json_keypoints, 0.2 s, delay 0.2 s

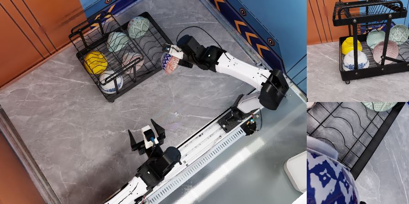R 355 -225 187, 63 -3 -77, 52 -73 45, 7. L 177 108 233, 98 -16 -15, -17 -98 -7, 93. Camera -53 215 1426, 23 -17 -96, -60 -80 0
{"right": {"points": [279.4, -221.0, 279.5, 348.3, -214.6, 180.5, 362.4, -234.5, 192.7]}, "left": {"points": [59.3, 126.5, 251.1, 167.1, 52.3, 229.7, 185.9, 163.2, 237.2]}}

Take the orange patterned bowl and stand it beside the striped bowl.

{"right": {"points": [284.6, -224.3, 279.2, 359.1, -221.0, 184.7, 369.2, -235.4, 194.2]}, "left": {"points": [59.4, 125.7, 250.6, 166.3, 50.4, 228.3, 186.4, 161.4, 236.5]}}
